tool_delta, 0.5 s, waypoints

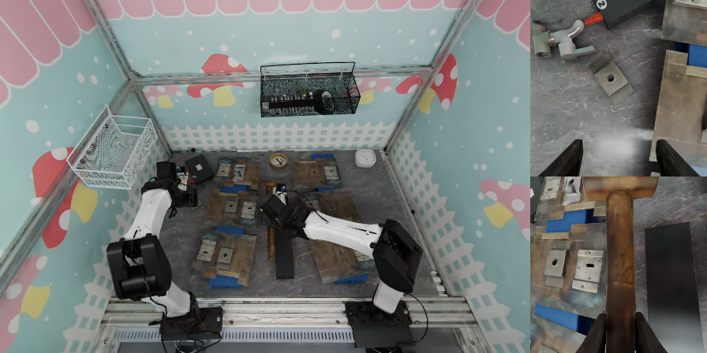R 0 776 415, -28 76 59, 95 32 2, 23. L -320 766 471, -1 91 41, 100 0 4, 67. Camera 906, -2 80 61, 100 2 0

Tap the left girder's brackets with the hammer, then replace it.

R485545490479503489477 L500500500500500500501
